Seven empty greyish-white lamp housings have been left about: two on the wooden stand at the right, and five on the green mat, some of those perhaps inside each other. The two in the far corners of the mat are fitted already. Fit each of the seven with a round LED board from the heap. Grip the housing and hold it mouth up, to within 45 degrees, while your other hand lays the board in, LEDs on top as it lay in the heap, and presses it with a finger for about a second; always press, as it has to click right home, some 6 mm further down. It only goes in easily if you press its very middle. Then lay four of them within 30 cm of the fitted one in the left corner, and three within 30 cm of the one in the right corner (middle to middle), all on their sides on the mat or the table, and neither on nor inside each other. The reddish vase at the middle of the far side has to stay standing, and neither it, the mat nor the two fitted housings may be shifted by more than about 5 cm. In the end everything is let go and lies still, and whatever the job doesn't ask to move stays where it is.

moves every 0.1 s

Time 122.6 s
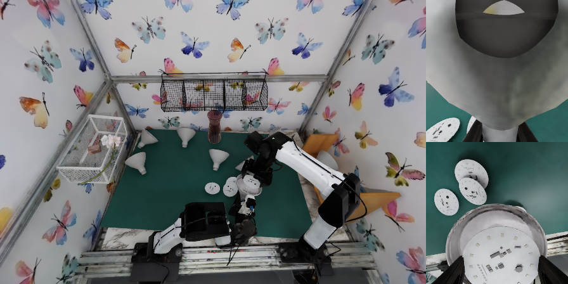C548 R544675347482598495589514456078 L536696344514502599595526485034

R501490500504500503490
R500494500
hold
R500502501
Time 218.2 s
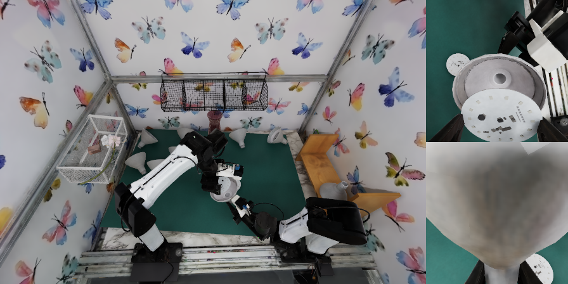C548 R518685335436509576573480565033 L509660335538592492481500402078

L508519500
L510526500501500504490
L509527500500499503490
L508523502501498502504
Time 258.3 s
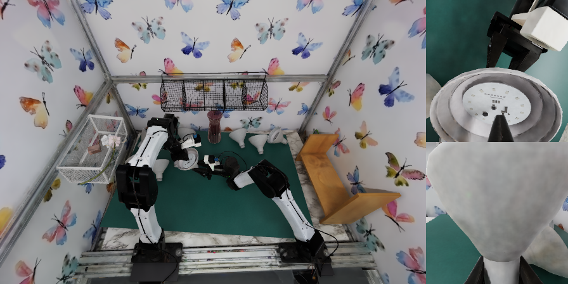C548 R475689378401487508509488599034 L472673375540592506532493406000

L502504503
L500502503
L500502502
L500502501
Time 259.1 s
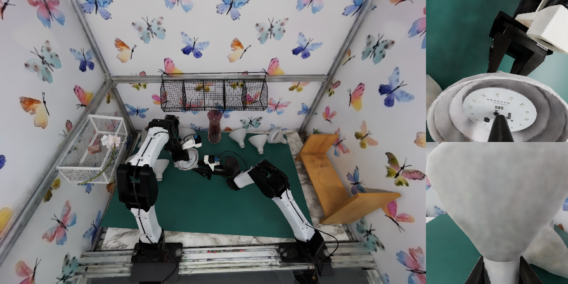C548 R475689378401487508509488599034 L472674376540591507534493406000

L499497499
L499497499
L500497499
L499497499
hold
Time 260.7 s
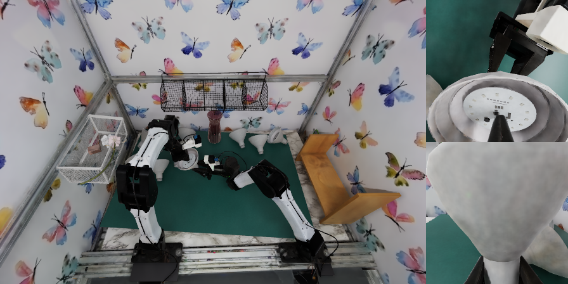C548 R475689378401487508509488599034 L472674376540591508534494406000

L502508502
L503508502
R500496500501500501490 L503508501
R500492499502500502490 L503508501499501500500
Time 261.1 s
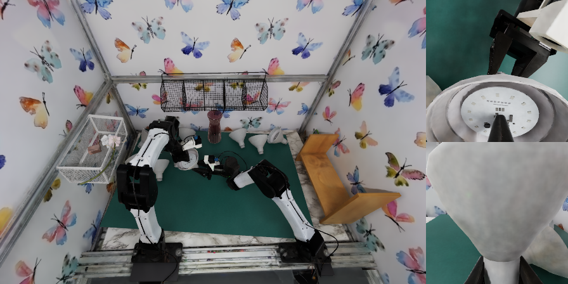C548 R475689378401487508509488599034 L472676376540591508533494406000

R499485498504500503490 L503509500498501500500
R498477497506499505490 L503509499497501500500
R498477497506499505490 L503509499497501500500
R498471497507499506490 L503511498496501500500
R498467496509499507490 L504512498496501501500
R498463495509499508490 L503514498495501501500
R497461495510499509490 L503514498495501501500
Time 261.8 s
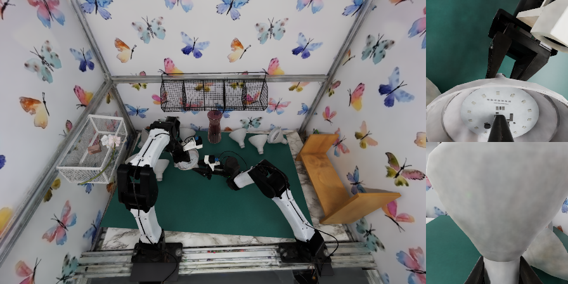C548 R475688378401486508510487599034 L473676376540591508533494406000

R497463495509499508490 L502514499495500501500
R497460495510499508490 L502515499495500501500
R497457494511499509490 L502516498495500501500
R497454494511499510490 L502517498495501501500
R497453494512499510490 L502517497494501501500
R497452494512499510490 L502516497494501501500
R497452494512499510490 L502516497494500501500
R497452494512499510490 L502516498494500501500
R497452494512499510490 L502516498494501501500
R497453493512499510490 L502516498495501501500
R497453494512499510490 L502515497495501501500
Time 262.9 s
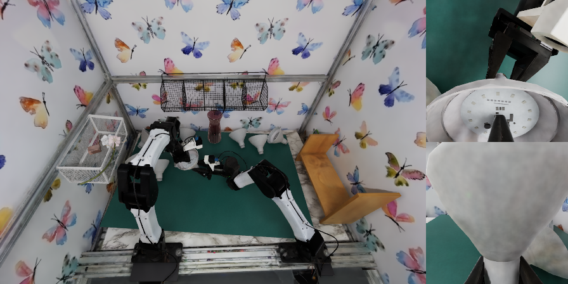C548 R475689378401487508509488599034 L473677376540591508533494406000

R497453494512499510490 L502514497495501501500
R498453494512499510490 L502514497495500500500
R498454494512499510490 L502514497495500500500
R498455494511499510490 L502514497495501501500
R498456494511499510490 L502515497495501501500
R498458494511499509490 L503516497494501501500
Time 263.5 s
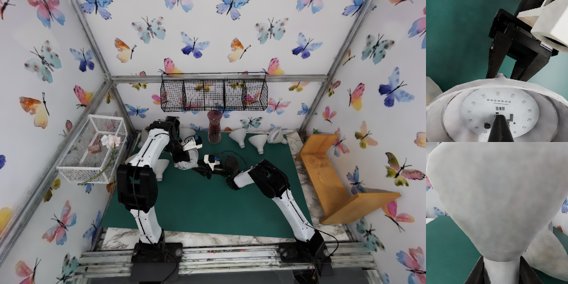C548 R475688378401486508510487599034 L473676377540591509533495406000

R499461494510499509490 L503518497494501501500
R499463494510499509490 L503520496493501501500
R499464493510499509490 L503521496493501501500
R499464493510499509490 L503521496493501501500
R500477495506499506490 L502513499495500500500
R501490497503500503490 L501505501498500499500
R502503499500500500490 L501505501
R502516500496500497490 L501506501
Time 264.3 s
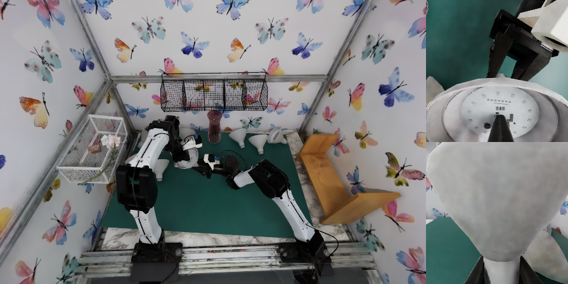C548 R475687379401486508510486599034 L473675377540591510533496406000

R503517500496499497490 L499504497496500500500
R502517500496499497490 L497500493495501500500
R502517500496500497490 L494492492494500500500
R503518500496500497490 L491485491494500500500
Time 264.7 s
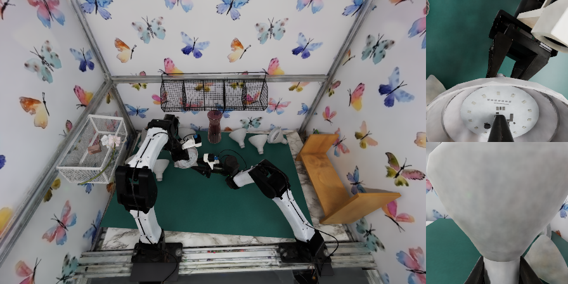C548 R474684378402484507510485598034 L472672376540591510533496406000

R508524503495502495490 L490479496497498499514
R513533507493505493490 L488476502499496499506
R527546510488509489490 L487482503500492500508
R540559511484513485490 L485487504501489501500
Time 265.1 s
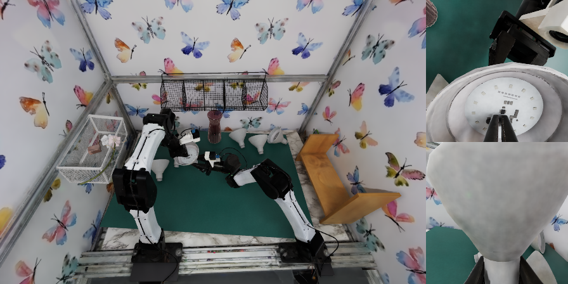C548 R476676377403478509513480597034 L471664376542590511535495407008

R536568511482511484490 L487495501500491502505
R526571513482508484490 L489496501501493502500
R517574515482506485490 L490495501502495502500
R516576514482506485490 L490496501502496502500
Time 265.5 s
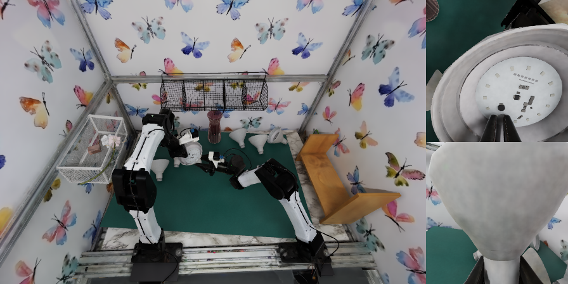C548 R480674376403478512516479596034 L471665375542590511539493408010

R516576514482506485490 L490495501502497502500
R516576514482506485490 L490495501502497502500
R514573514482505485490 L491495501502497502500
R519570512481507485490 L494492500502496501500
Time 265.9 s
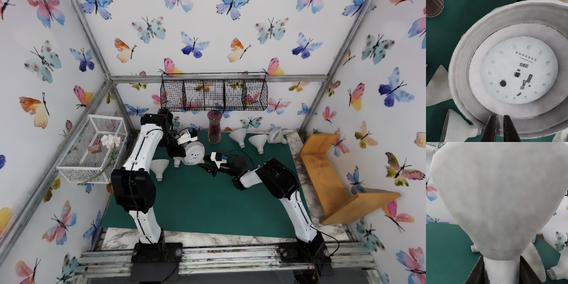C548 R484678379403482517521482596034 L468664376540591513542495409010

R527566508480509484490 L497491497503494500510
R534561503479511484490 L500490496503492499510
R535548500481510485490 L502491495503492498506
R537528500485511488490 L503490498504491497511
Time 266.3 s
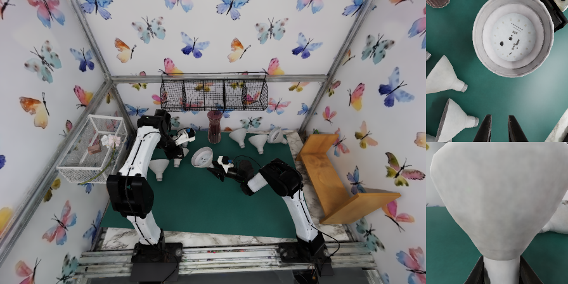C548 R496692382405496532532493594034 L466663373537591517550497413022

R538517501487511490490 L503493499504491497510
R537519499486511490490 L504494499504491497506
R538525498485511490490 L504494500504491497510
R539530496483511489490 L504494500505491497510
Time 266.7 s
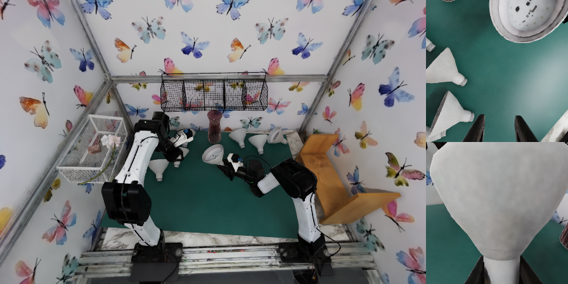C548 R510690384411502546546497589034 L465662371535591523559498419036

R538531495483511489490 L505494500505492497506
R539529495483511490490 L505495499505492497511
R540527494484512490490 L505495500505491497510
R539528493484511491490 L506496500504492497506
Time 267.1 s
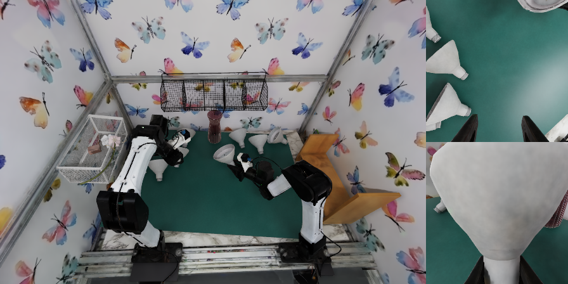C548 R524691385420511560560500580034 L463662369532590528567499426049

R540529492483511491490 L507496500505492497510
R540530491483511491490 L507496500505492497510
R539531490483511491490 L507497500505492497506
R539531489483511492490 L506496500505492497500
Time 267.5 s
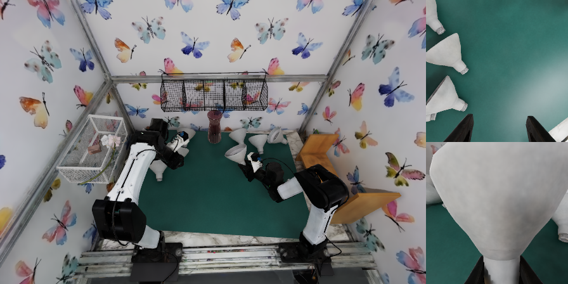C548 R539691385432518571572502569034 L463663367529590533574500433058

R540531488482512492490 L506497500505492497500
R539532487482511493490 L506497500505492497500
R539532487482511493490 L506497500505492497500
R539533486482512494490 L506497501506492497500
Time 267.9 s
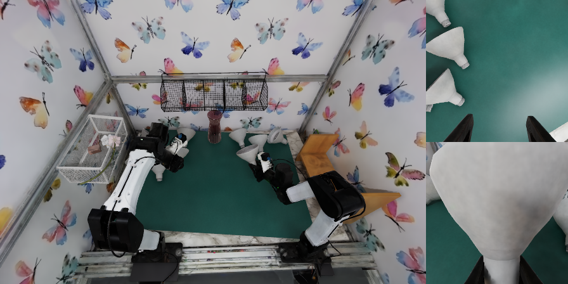C548 R554692386445524580583503556034 L462664364526589537581501441059

R536534485482511494490 L505497501506492497500
R537534484482512494490 L505497501506492497500
R538534484482512495490 L505497501506491497500
R535534483482511496490 L506497502506492497500
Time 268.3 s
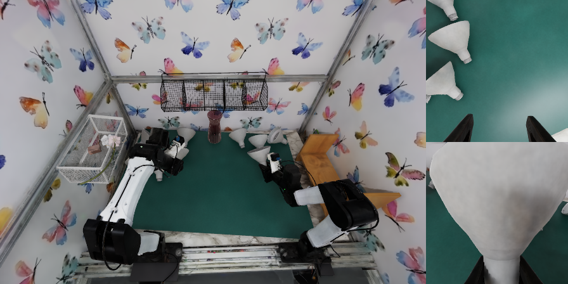C548 R568693385461531587591503541034 L462665361523588542586502450059

R535536483481512496490 L505498501505492496500
R536536482481513496490 L504497501506491496500
R531536482482511497490 L504497501506492497500
R533537481481513497490 L505497501506492497500
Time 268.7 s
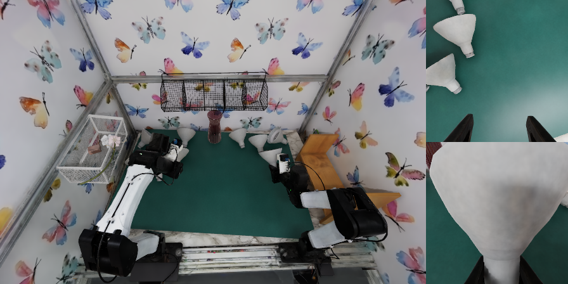C548 R581694384477537590597501524034 L461666359519587546591502459059

R534539481481514498490 L504498501506491497500
R527537482482512499490 L504498502506492497500
R525538483482512499490 L505499500506492497500
R521539485483511500490 L505498499506493497500
